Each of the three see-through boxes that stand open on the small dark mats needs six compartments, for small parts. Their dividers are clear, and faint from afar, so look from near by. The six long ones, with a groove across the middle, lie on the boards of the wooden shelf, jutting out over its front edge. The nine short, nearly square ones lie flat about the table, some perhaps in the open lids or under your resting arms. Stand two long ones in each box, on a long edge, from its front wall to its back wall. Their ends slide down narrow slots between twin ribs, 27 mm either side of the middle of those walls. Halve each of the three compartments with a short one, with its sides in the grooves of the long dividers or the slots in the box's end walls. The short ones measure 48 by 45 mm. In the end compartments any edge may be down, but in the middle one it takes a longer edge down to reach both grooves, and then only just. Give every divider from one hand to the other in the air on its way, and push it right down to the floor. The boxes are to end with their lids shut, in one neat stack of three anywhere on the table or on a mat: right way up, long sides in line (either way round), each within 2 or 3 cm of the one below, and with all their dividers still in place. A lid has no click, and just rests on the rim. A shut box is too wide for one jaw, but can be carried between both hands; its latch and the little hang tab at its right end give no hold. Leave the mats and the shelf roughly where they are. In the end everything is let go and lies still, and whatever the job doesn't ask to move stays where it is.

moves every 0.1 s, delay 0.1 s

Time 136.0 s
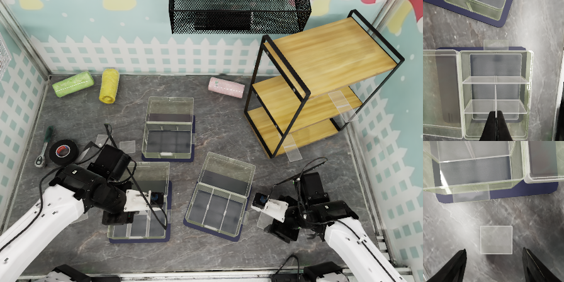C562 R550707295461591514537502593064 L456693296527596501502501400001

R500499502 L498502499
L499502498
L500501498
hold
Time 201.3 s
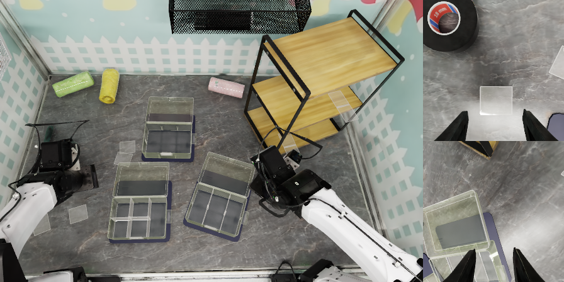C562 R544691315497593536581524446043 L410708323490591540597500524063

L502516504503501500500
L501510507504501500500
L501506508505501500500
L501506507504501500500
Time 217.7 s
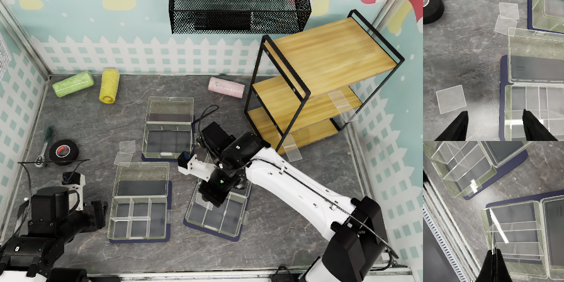C562 R503685303466593485544530585001 L425695299507583556599486509063

R510505503517490495500 L469506499492489506500
R510504506517491495500 L469504500492490507500
R510505504516491495500 L468503501493489506500
R510507504513493496500 L475506502495492506500
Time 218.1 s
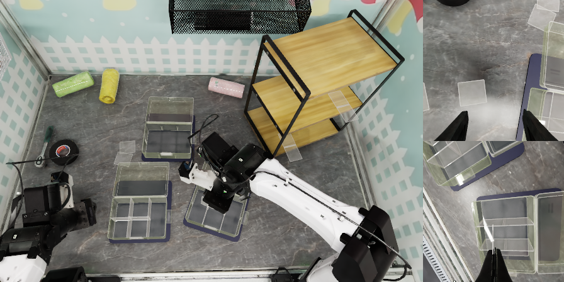C562 R506688302473596495536515592001 L415700298495589544596493525063

R509508504511495498500 L482506503498495505500
R509509504509496498500 L487506503500496504500
R507507504508496499500 L489509501499497503500
R504505505507497500500 L491511498498497503500
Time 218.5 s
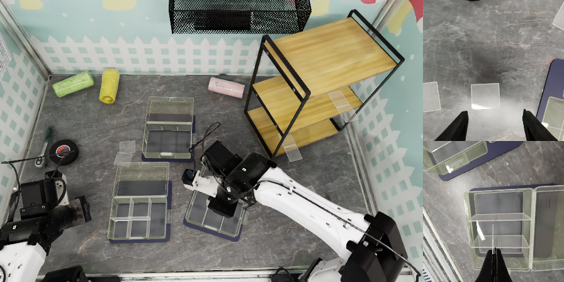C562 R510691301475597500533508594001 L411702299491590542595496530063

R503504504506497500500 L491510498498498503500
R503504504506498500500 L492508498498498503500
R504504504506498500500 L492508498498498502500
R504504503506498500500 L492508498498498502500
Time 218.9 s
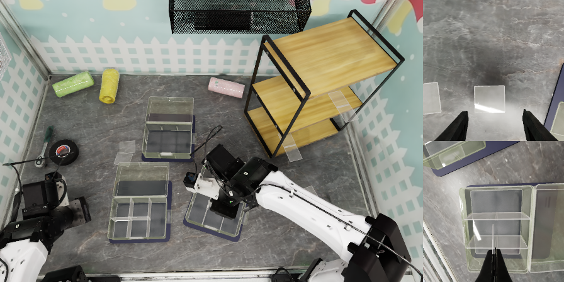C562 R511693302476597503531505595001 L410705299489591541595497532063

R502501503505498500500 L493506498498498502500
R501499504504499500500 L495504498
R500498504504499500500 L496501498
R500498503503499500500 L497501497
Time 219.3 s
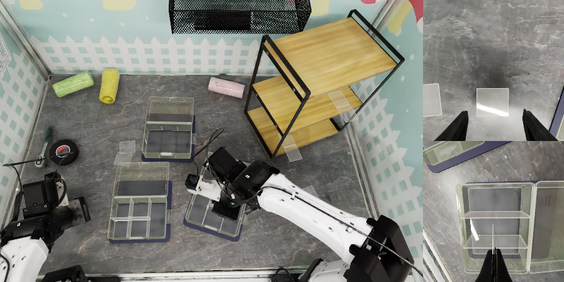C562 R512694302476597504530503595001 L408707299487591540594498533063

R500498503503499500500 L498502496
R500498503 L498502496
R500498502 L498502496
L499501496
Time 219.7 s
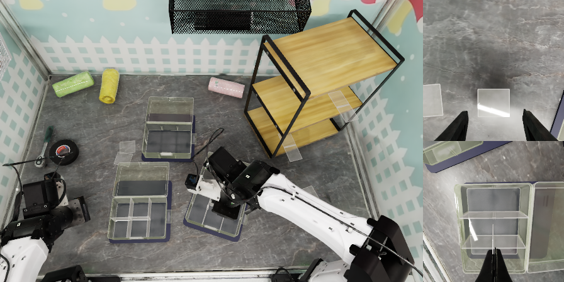C562 R512694302476597506530502596001 L408707299486591540594499534063

L499501497
L500501497
L500501497
L501501498
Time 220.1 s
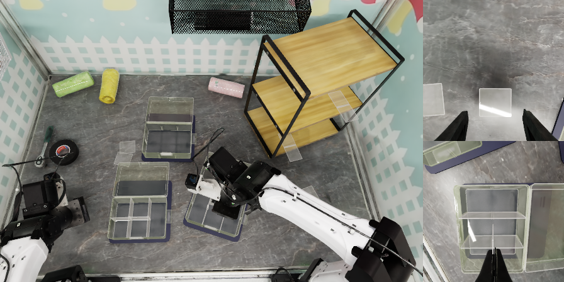C562 R512693302476597507529501596001 L408707298486591539594500534063

hold
hold
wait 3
R499501500500501501500 L500508501
R498502500501501502500 L500515501502500500500
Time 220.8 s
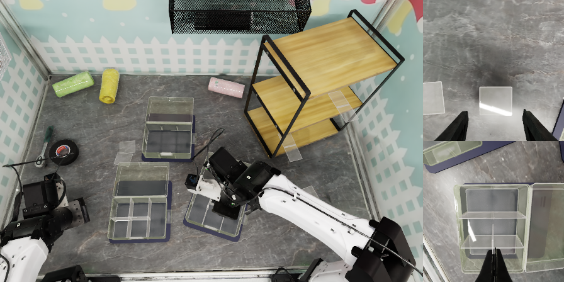C562 R512693302476597507529501596001 L408708298486591538594500534063

R497502500501502502500 L500519502
R497500501501502503500 L499514505504500500500
R496498502501502503500 L498508510505500500500
R498498502501502502500 L498505511505500500500
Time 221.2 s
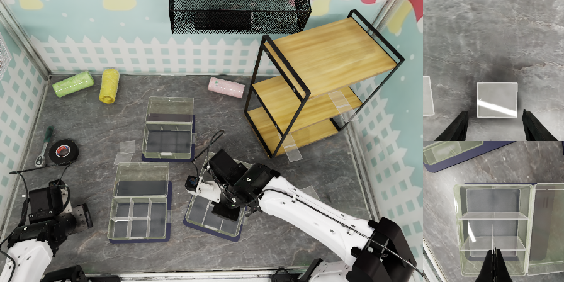C562 R512695302475597507529500596001 L408714295487592537594500534063

R498498501 L498505510504500500500
R499498501 L498505508504500500500
R499498501 L499505508504500500500
L499506508504500500500
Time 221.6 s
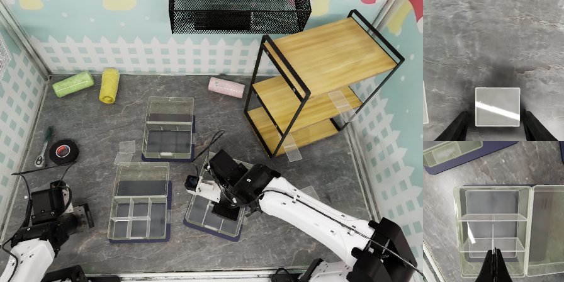C562 R511694302474596508529500596001 L408716296486591538594500534063

L499506506
L500506503
L501505500
L502505499
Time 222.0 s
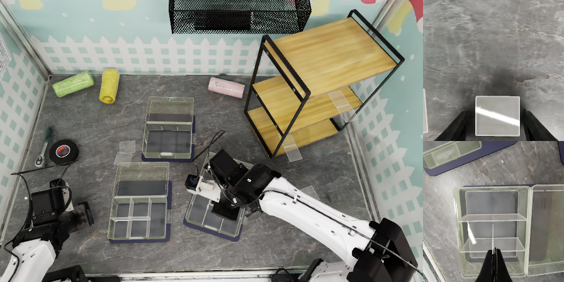C562 R511694302474596508530500595001 L407716299485589542594500534063

L502505498
L502506497
L502505498
L503504497
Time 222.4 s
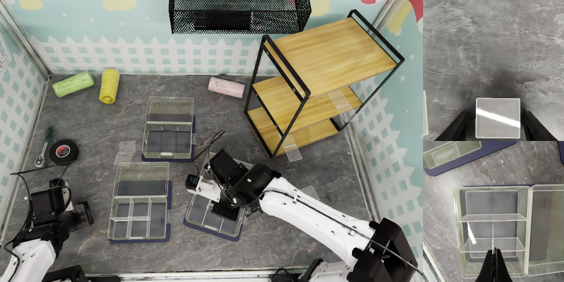C562 R511694302474596508530500595001 L407716299484589543594500534063

L503504496
L503504496497501498500
L503504496497501498500
L503504496498501498500
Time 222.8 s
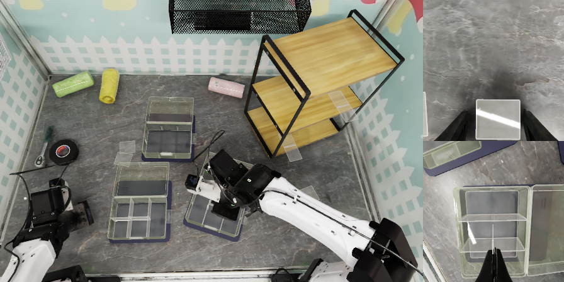C562 R511694302474596508530500595001 L407716299484589543594500534063

L503504496498501498500
L504504495497501498500
L504504495497500498500
L504504495497500498500
R500502500 L503504495497500498480
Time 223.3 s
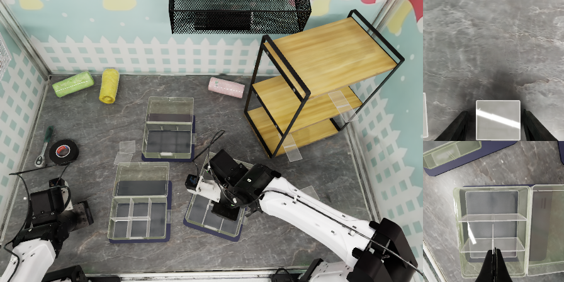C562 R511694302474596508530500595001 L406716300484589544594500534063

R499505501 L503504495497501498480
R499506500 L505504495497501498488
R500508499 L505504495497501498500
R502511498 L505504495497501498500
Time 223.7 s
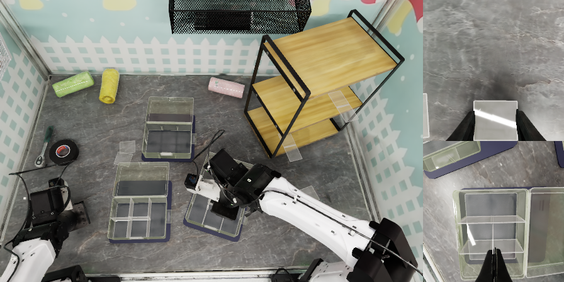C562 R510694303473596509530499595001 L406716300484589543594500534047

R502514498 L504504495497500498500
R502514498 L504504495497500498507
R502512498 L504504495497500498500
R502511498 L504504495498500498500
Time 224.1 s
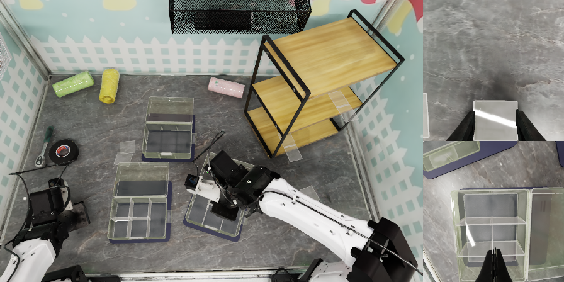C562 R510696303473596510530499595001 L406716300484589543594500534047

R502509498 L504504495497500498500
R503509497 L504504495497500498500
R503509497 L504504495497500498500
R503509497 L504504495498500498500
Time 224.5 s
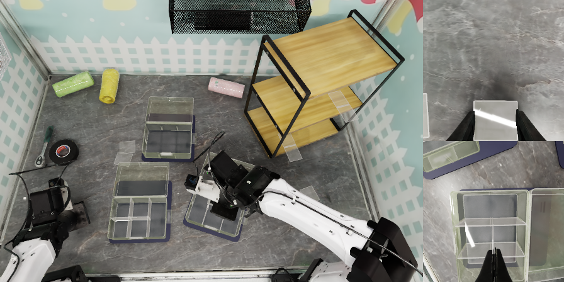C562 R510696303472596510530499595001 L406716300484589543594500534047

R502508497 L504504495497500498500
R501506498 L504504495497500498500
R501505499 L504504495497500498500
R501505499 L504504495497500498500
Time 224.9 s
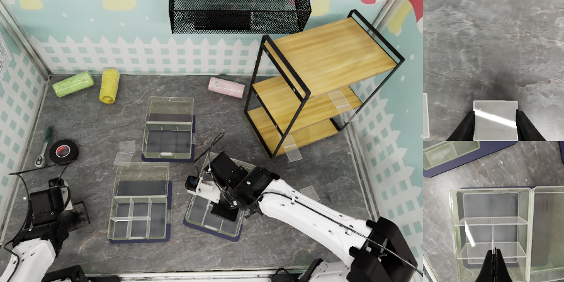C562 R510697303473596510530499595001 L406716300484589543594500534047

R502505498 L504504495497500498500
R502504498 L504504495497500498500
R502504498 L504504495498500498500
R502504498 L504504495498500498500
R502504498 L504504495497500498500
R502504498 L504504495497500498500
R502504498 L504504495497500498500
R502504498 L504504495497500498500
R502500499499500499500 L504491495498500498500
R501497500500500500500 L504481495497500498500
R500495501 L504476495498500498500
R501494501 L501472499
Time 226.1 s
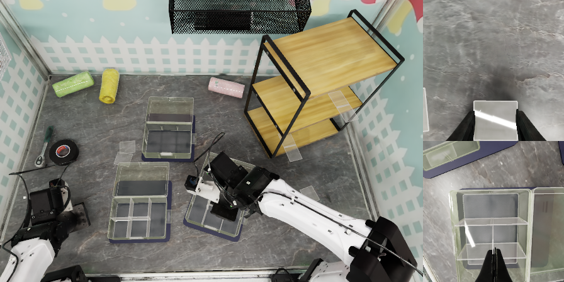C562 R510697303472596510530499595001 L408716296487592538594499534047

R501494501 L498467506503500501500
R501493501 L496466511505500503500
R500492500 L495468513506500503500
R500492500 L495471512506500504500
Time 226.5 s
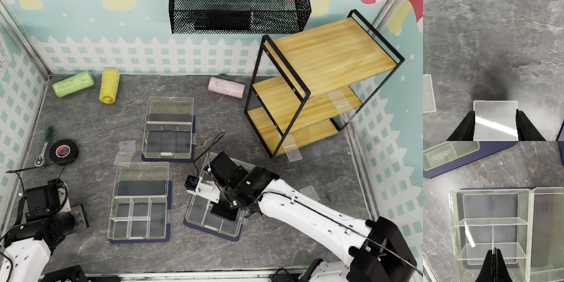C562 R510697303472596510530499595001 L409712295489593535594498533047

R500492500 L495472512507500504500
R501491501 L495473514508500504500
R502489500499500499500 L494475515508499504500
R503487499 L494478515508499504500
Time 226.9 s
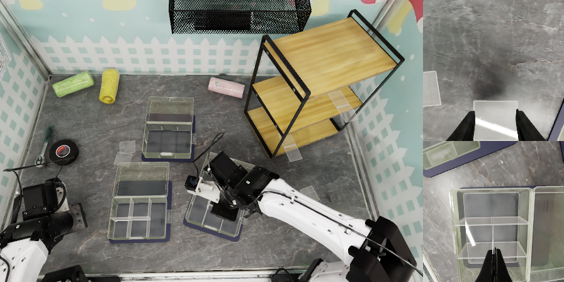C562 R511697303474596509530500595001 L409709294490593534594498534047

R501488500 L494479515508499504500
R499489501 L493480516508500504500
R497490503 L493479516509500504500
R496489504502500503500 L493482515508500504500
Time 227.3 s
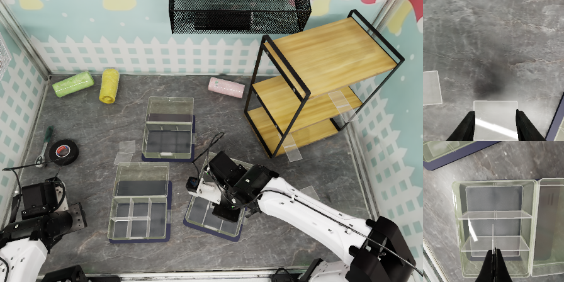C562 R512696301477597506530502595001 L409707296489593536594498534047

R495489505503500503500 L495488510506500504500
R495489505503500503500 L496495506503500503500
R495490505503500503500 L497498503
R496493503502500503500 L498498503
